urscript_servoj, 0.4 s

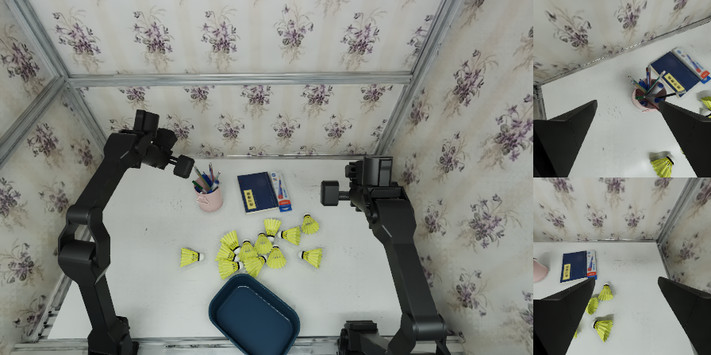R joints 0 69 73 -45 1 0, 347 -308 295, 76 -2 -64, -2 -100 1, 86. L joints -9 114 117 -59 6 13, 492 212 238, 53 -18 -83, -39 -92 -4, 86. Camera -113 -68 889, 64 -2 -77, -1 -100 1
servoj([-0.0023, 1.1997, 1.2823, -0.7840, 0.0176, 0.0050]) # right
rq_move(0) # right
servoj([-0.1514, 1.9871, 2.0421, -1.0380, 0.1008, 0.2324]) # left
rq_move(0) # left

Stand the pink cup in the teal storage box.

servoj([-0.2027, 2.2822, 2.3368, -1.1484, 0.1381, 0.3066]) # left
